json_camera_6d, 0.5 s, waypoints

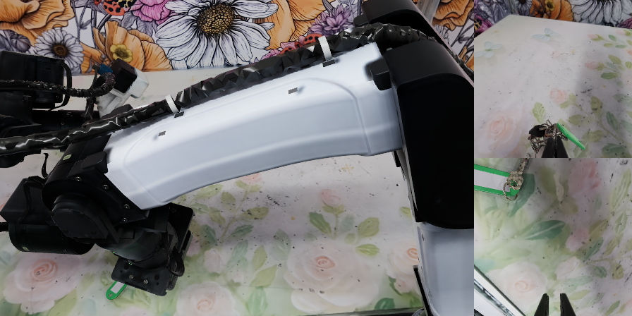R -88 136 473, 9 44 89, 29 -87 39, 10. L -125 -37 551, 86 1 50, 37 66 -65, 2. Camera 512, -2 -71 -71
{"right": {"position": [-0.088, 0.136, 0.473], "rotation": [-0.951, -0.226, 0.209, 0.294, -0.871, 0.395], "gripper": 0.010}, "left": {"position": [-0.125, -0.037, 0.551], "rotation": [0.338, -0.752, -0.566, 0.374, 0.659, -0.653], "gripper": 0.002}}

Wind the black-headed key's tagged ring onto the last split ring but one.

{"right": {"position": [-0.080, 0.131, 0.473], "rotation": [-0.955, -0.185, 0.234, 0.263, -0.893, 0.365], "gripper": 0.011}, "left": {"position": [-0.084, -0.001, 0.598], "rotation": [0.468, -0.708, -0.529, 0.282, 0.687, -0.670], "gripper": 0.000}}
